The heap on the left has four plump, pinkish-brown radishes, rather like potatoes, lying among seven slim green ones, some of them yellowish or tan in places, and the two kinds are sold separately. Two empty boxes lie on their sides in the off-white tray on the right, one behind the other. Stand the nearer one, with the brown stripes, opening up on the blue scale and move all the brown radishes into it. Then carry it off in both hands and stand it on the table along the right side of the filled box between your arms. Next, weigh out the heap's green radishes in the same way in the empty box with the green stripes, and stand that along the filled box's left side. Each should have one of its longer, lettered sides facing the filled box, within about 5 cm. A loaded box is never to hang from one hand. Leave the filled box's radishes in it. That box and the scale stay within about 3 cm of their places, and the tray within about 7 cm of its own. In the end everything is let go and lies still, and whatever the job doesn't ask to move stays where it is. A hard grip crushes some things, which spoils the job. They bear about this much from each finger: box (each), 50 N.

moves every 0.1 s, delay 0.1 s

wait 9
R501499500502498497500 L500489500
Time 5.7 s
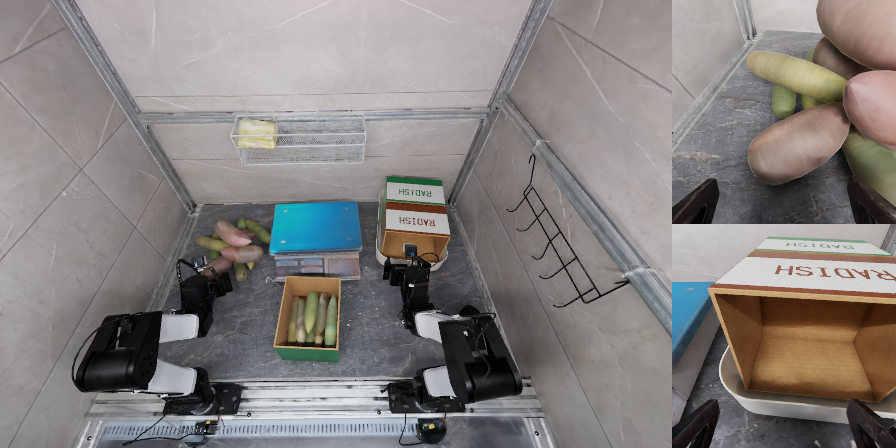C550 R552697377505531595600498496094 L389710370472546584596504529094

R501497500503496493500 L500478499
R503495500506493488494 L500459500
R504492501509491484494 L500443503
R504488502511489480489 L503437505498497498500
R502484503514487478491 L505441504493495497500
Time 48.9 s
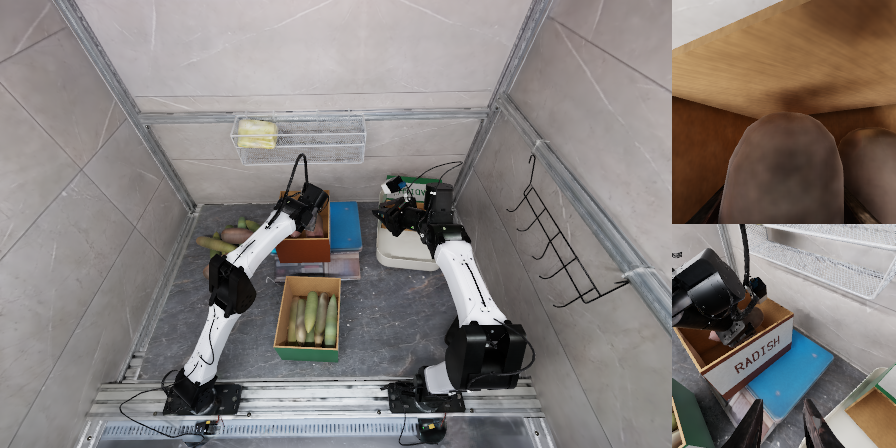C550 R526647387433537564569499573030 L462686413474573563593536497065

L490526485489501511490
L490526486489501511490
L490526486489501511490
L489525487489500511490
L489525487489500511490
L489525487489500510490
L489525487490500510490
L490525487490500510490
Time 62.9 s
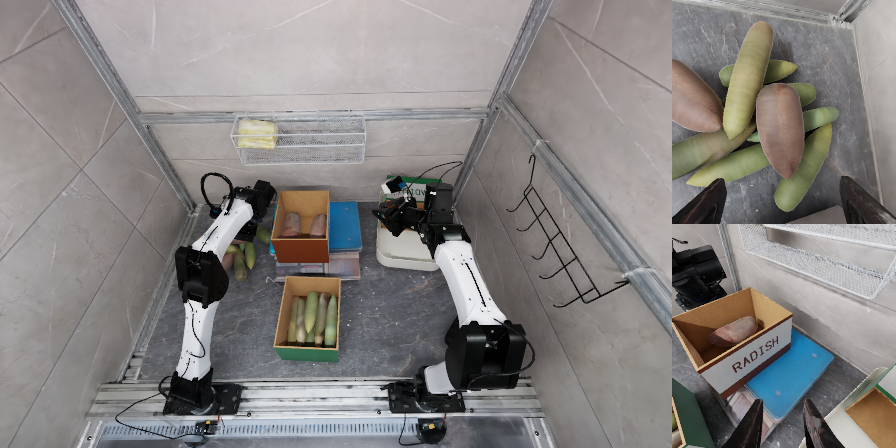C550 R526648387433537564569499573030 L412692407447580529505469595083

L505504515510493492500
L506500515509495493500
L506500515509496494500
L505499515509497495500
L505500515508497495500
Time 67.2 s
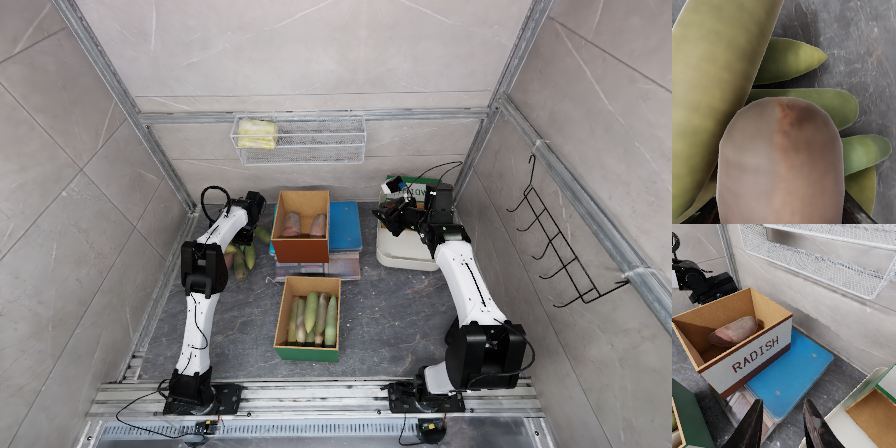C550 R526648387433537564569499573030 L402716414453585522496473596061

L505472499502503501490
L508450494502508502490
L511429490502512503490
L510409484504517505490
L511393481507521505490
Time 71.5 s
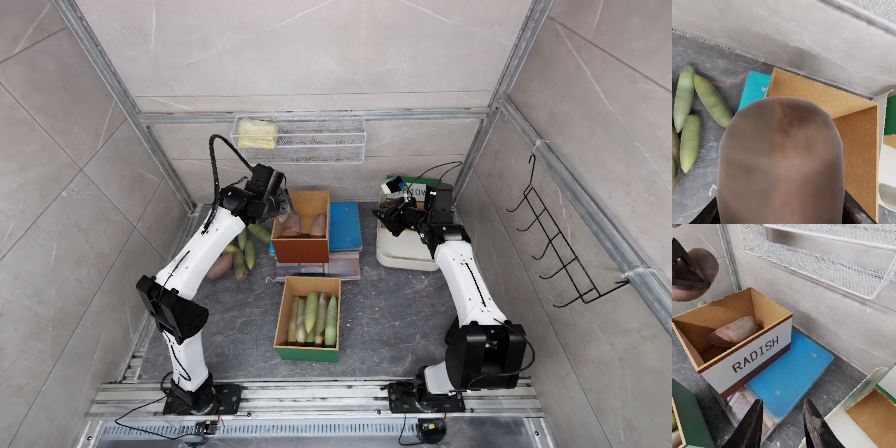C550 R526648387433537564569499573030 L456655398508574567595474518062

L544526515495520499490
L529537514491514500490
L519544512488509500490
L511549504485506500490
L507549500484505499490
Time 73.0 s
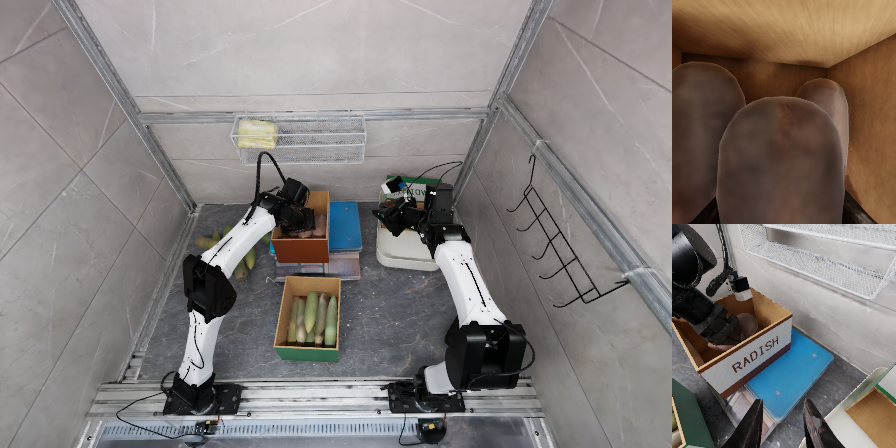C550 R526648387433537564569499573030 L471684401522588541597474502062

L500508500
L501508499
L500505498
L499503499
L499503499499500500514
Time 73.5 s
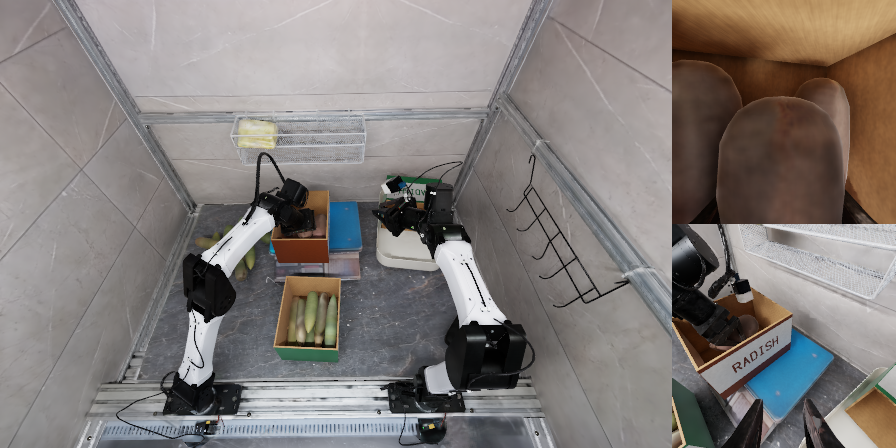C550 R526648387433537564569499573030 L471686401525588540596472502062

L499502499499499501511
L499502499499499501509
L494504499498498503500
L494504499498498503500
L494503499499498502500
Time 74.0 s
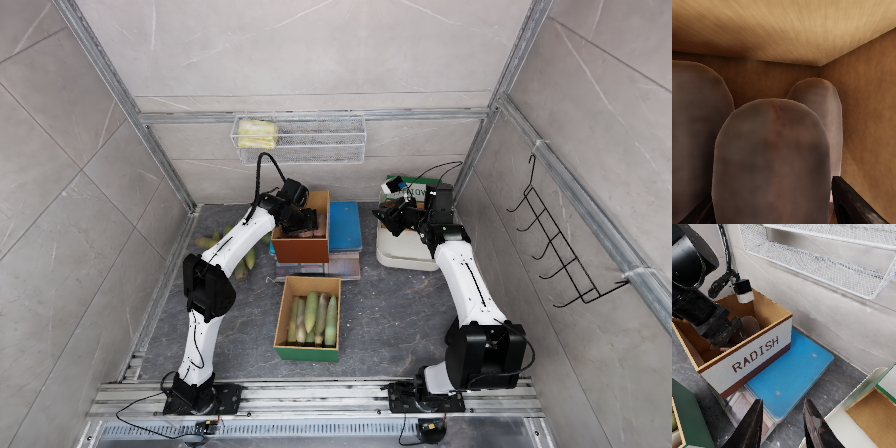C550 R526648387433537564569499573030 L472685401527588540596471501071

L494492497502498502500
L495481495505498502500
L494462492509497502500
L494443489514497501500
L492422485519498500500
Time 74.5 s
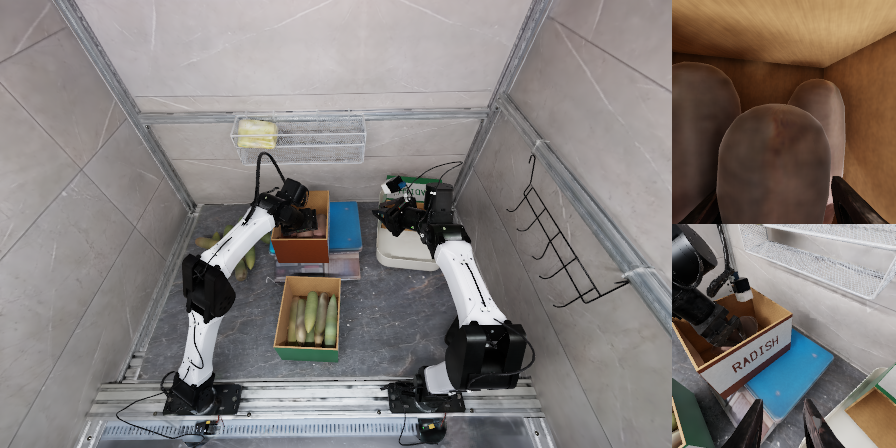C550 R526648387433537564569499573030 L470683401522587544597474502071

L491407481522499498500
L476420477519504500500
L460443474515510502500
L444476475508515506504
L435494481505518507500
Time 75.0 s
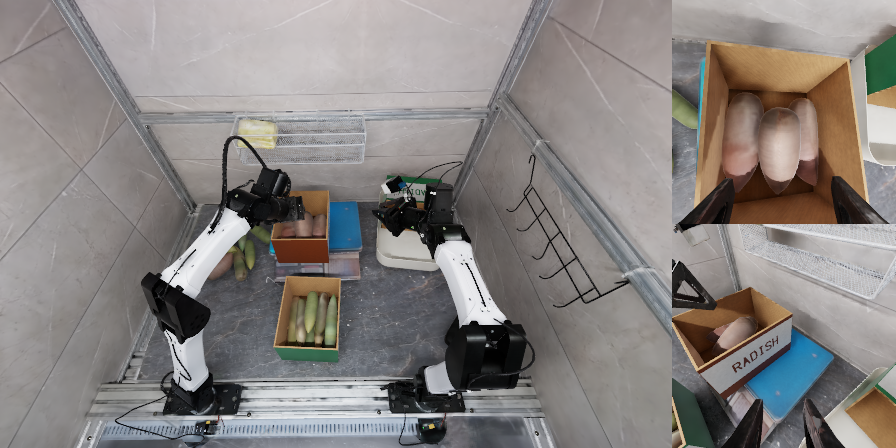C550 R526648387433537564569499573030 L461659394523577559597475495072

L437501483504521506505
L444502481503525505500
L449501479503527504500
L450499478504529504500
L451506475503529505505
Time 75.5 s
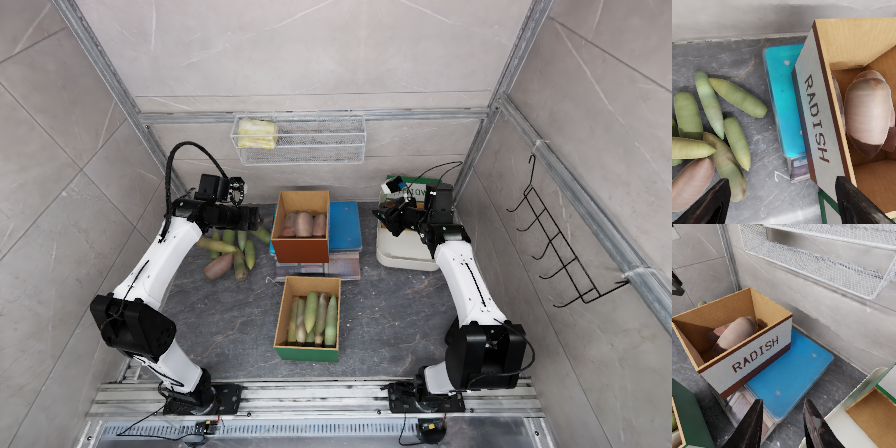C550 R526648387433537564569499573030 L428663390523580555597485482077

L452512473502530505505
L457522473501530505500
L460528474501531505500
L466537476501530504500
L470543480501530504500
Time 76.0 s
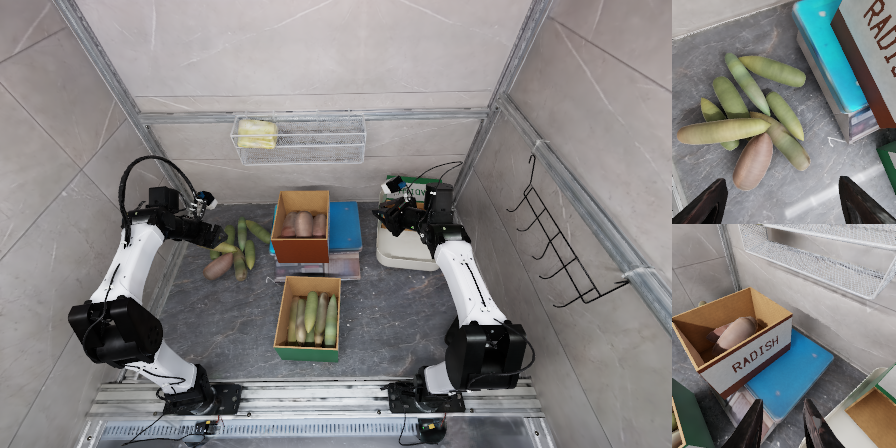C550 R526648387433537564569499573030 L398673382527584547590495457082

L476553484501528503500
L480559488500527502500
L488554492502523501500
L492545496504520500500
L498533499505517499500
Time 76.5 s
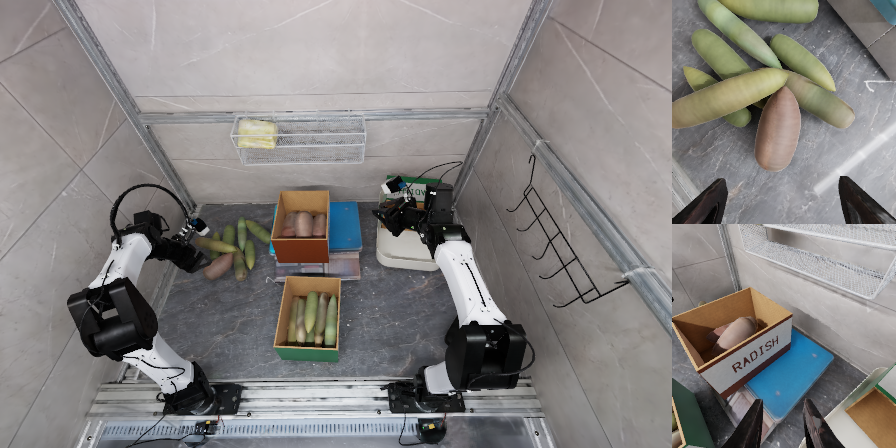C550 R526648387433537564569499573030 L385694376530588536579498439082

L501524501505514498500
L506513501504510497500
L510506500503507496500
L513501499503505495500
L513500498502504494500
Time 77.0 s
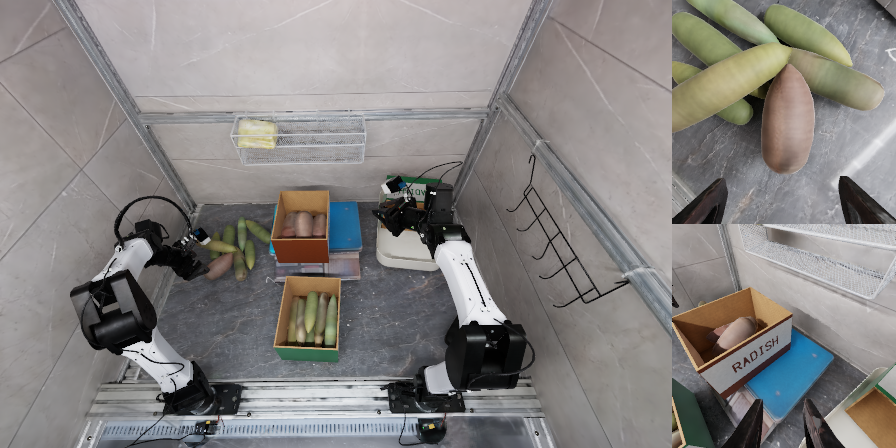C550 R526648387433537564569499573030 L381702377530588535572503431082

L514500497501504494500
L514499497501503493500
L512499497500503494500
L510499498500502495500
L506498499
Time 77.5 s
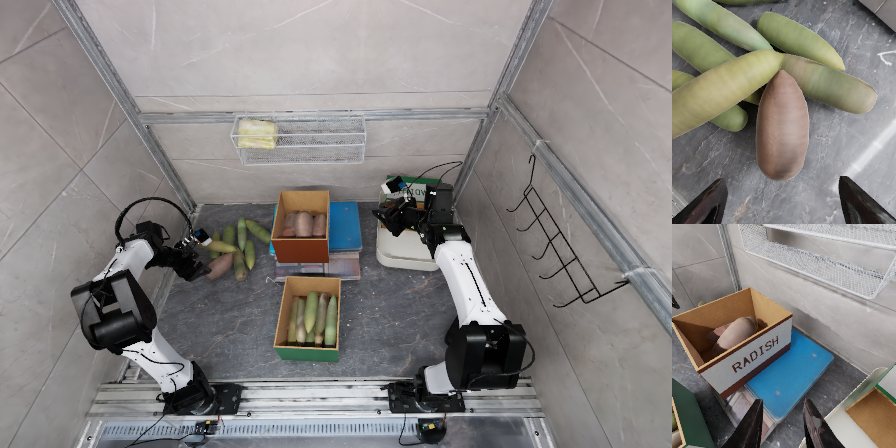C550 R526648387433537564569499573030 L383702376534587536571501429082

L504499499
L502500499
hold
hold
hold
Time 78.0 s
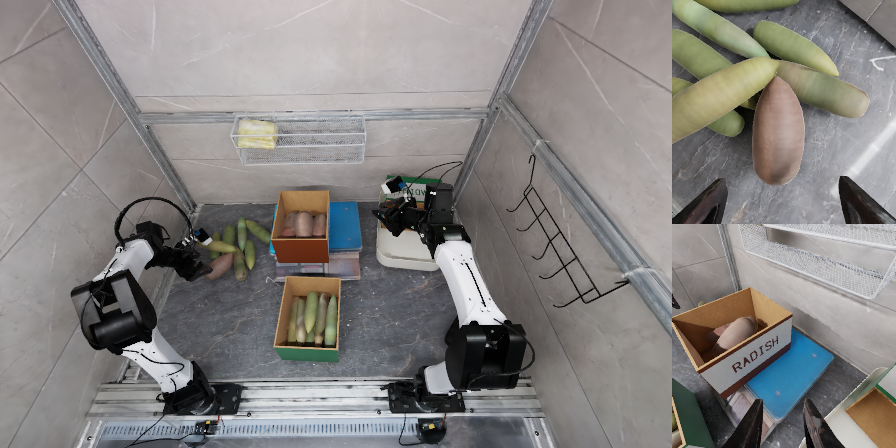C550 R526648387433537564569499573030 L384702376537586536570500429082

hold
L502513504500501501500
L505526508499502500500
L507537510
L509542513499503500500
L509538515
L508534517503501502500
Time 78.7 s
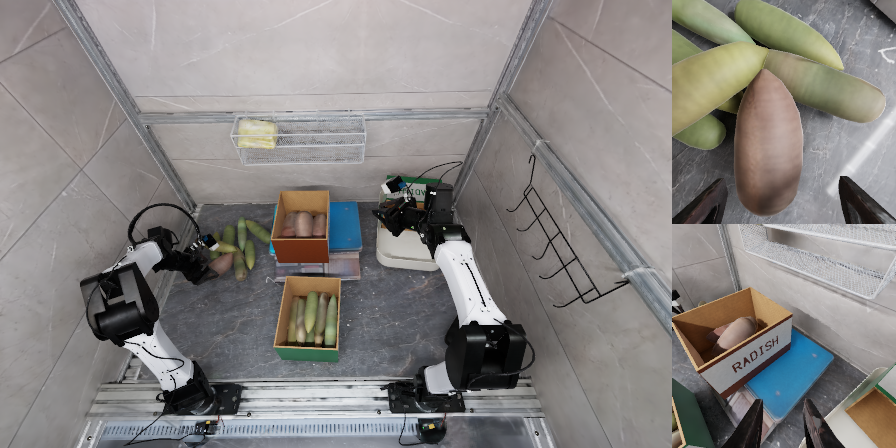C550 R526648387433537564569499573030 L387712377539586531568496427082

L507530517503499502500
L506529515502498501500
L503520512
L500513507
L498505505
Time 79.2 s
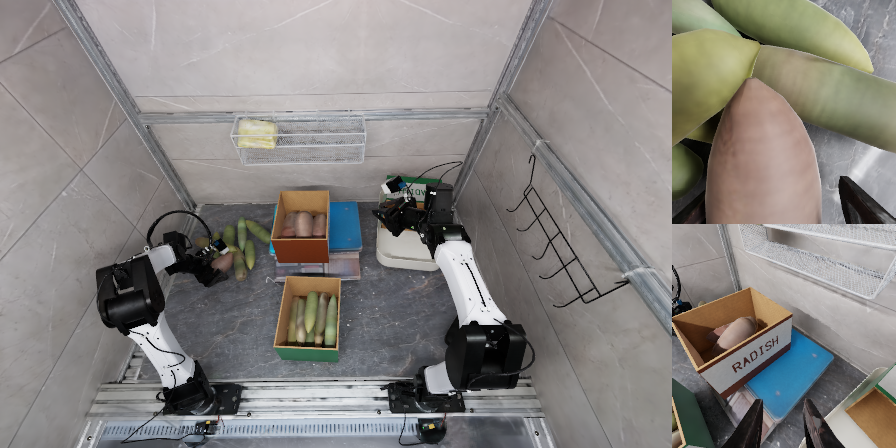C550 R526648387433537564569499573030 L390723381540586532566497425082

L498503504
L499503502
L499503502
L499504501
L499503500
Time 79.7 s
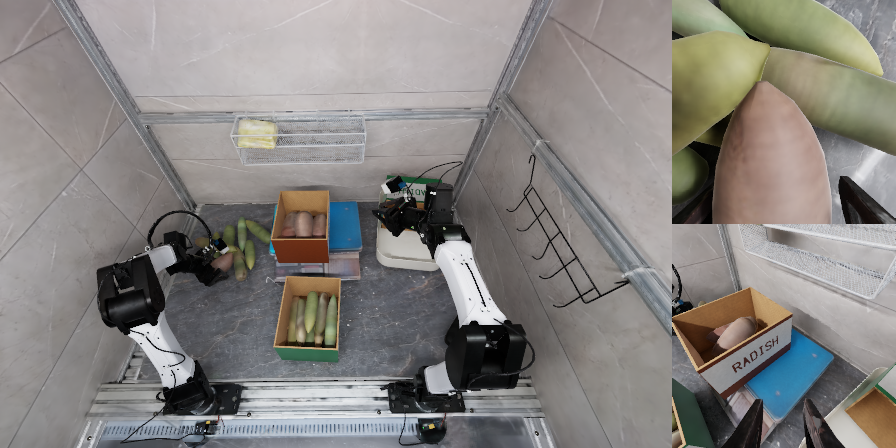C550 R526648387433537564569499573030 L390723382539586534567498426082

L500503500
L500503499
L499502499
hold
hold
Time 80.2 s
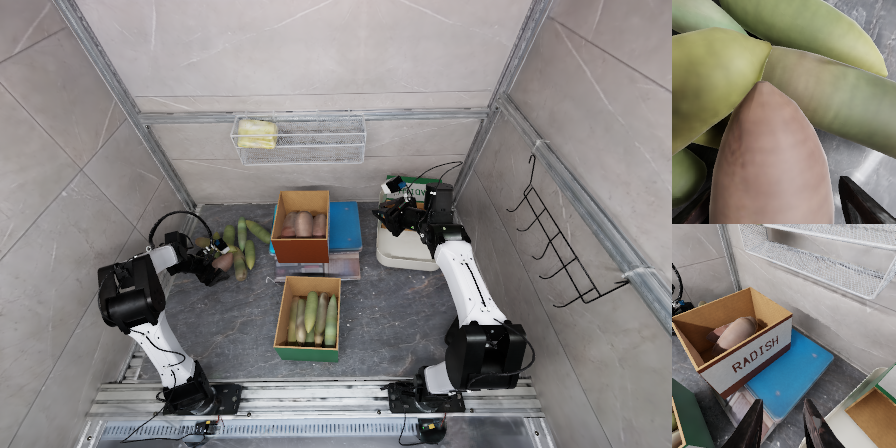C550 R526648387433537564569499573030 L390724382538586533568498427082

L499500500500500501460
L499500500500500501460
L500500499500500500460
L502500498500501499460
L502500498500501499460
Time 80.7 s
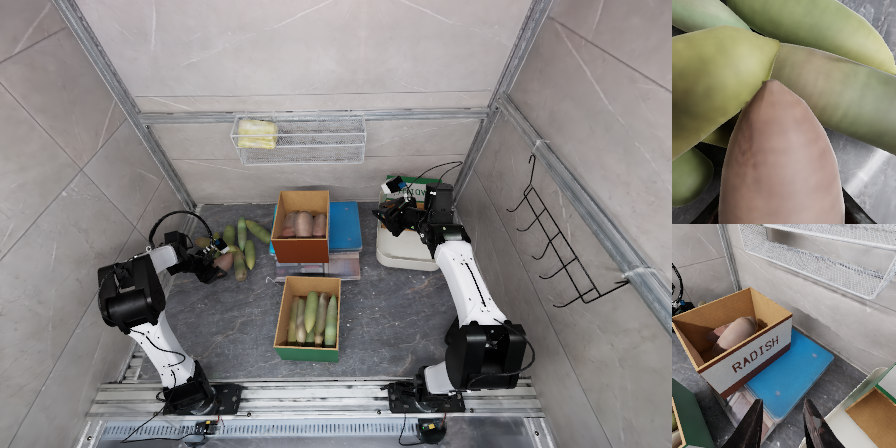C550 R526648387433537564569499573030 L389724383537586534568500427061

L502500498500501499460
L500487496500499499490
L498475495501497499490
L498455494502494498490
L498434494504491497490
L499416503508486498490
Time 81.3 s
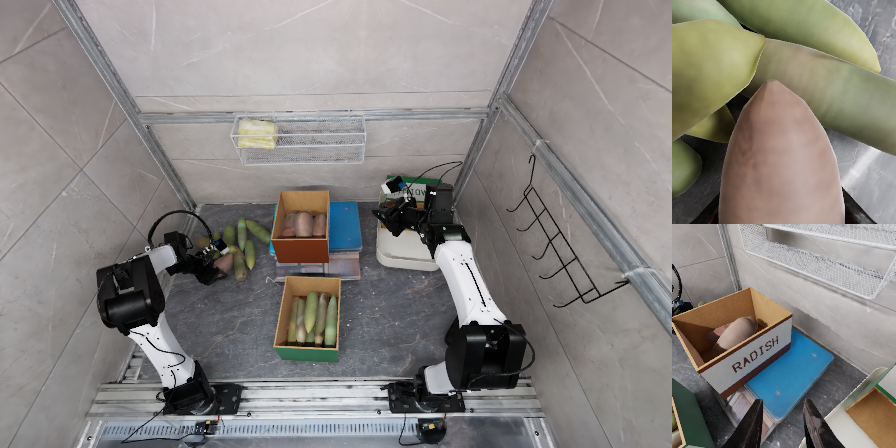C550 R526648387433537564569499573030 L391721380538587531569495428061

L500407512512482498490
L502405519514479498490
L504407521514478497490
L508408521514478497490
L508407521514477497490
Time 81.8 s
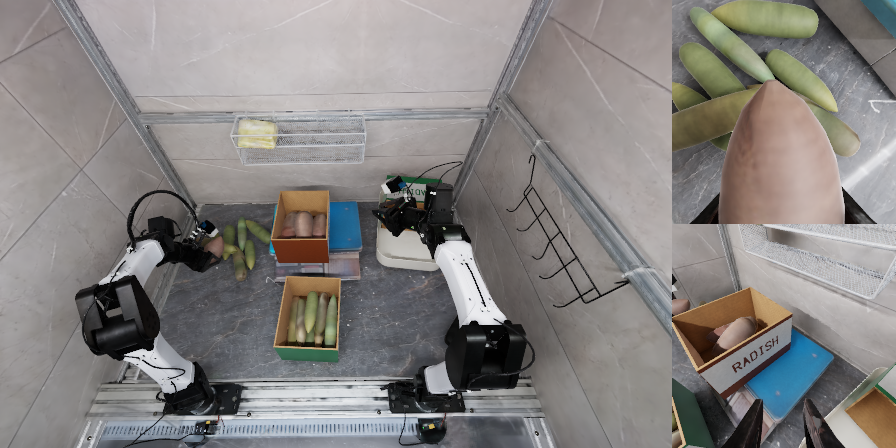C550 R526648387433537564569499573030 L393694382532583545584497446061

L507405521515476497490
L505403520516476497490
L504404518516476497490
L503406516516476497490
L502417513515479498490
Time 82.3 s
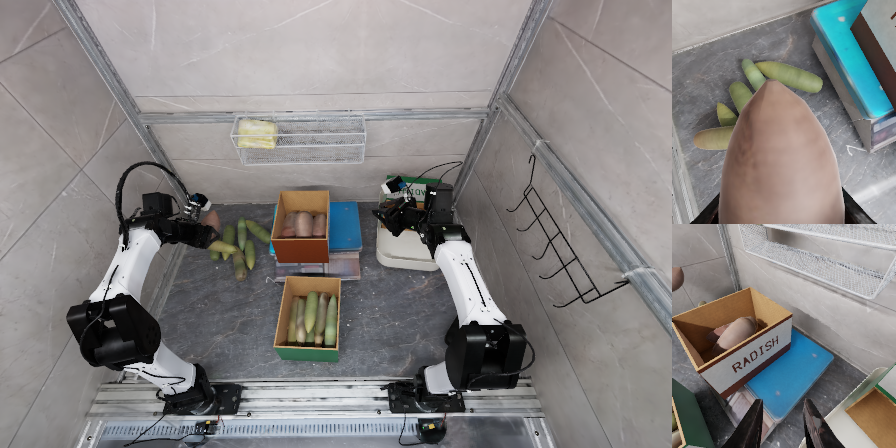C550 R526648387433537564569499573030 L397672387523580556594497466061

L500427510514482499490
L497444506513487500490
L494455504512491501490
L494462504512494502490
L495462505513496502490
